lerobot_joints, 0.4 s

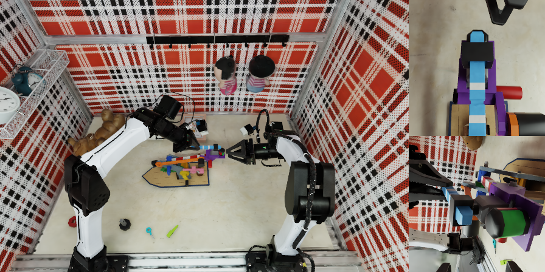R joints -4 100 73 -56 -75 -6, 338 -165 206, 10 96 -27, 18 -28 -94, 40. L joints -33 115 112 -57 32 47, 363 -37 223, 5 -67 -74, -100 -3 -4, 11. Camera -133 -64 879, 64 0 -77, -1 -100 -1
{"right_j1.pos": -3.5, "right_j2.pos": 100.4, "right_j3.pos": 72.5, "right_j4.pos": -56.4, "right_j5.pos": -74.6, "right_j6.pos": -5.9, "right_grip.pos": 43, "left_j1.pos": -32.9, "left_j2.pos": 115.2, "left_j3.pos": 111.9, "left_j4.pos": -57.3, "left_j5.pos": 32.2, "left_j6.pos": 47.5, "left_grip.pos": 11}

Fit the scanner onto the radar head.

{"right_j1.pos": -3.5, "right_j2.pos": 100.4, "right_j3.pos": 72.5, "right_j4.pos": -56.4, "right_j5.pos": -74.6, "right_j6.pos": -5.9, "right_grip.pos": 43, "left_j1.pos": -33.9, "left_j2.pos": 116.5, "left_j3.pos": 113.6, "left_j4.pos": -57.0, "left_j5.pos": 31.7, "left_j6.pos": 46.3, "left_grip.pos": 0}
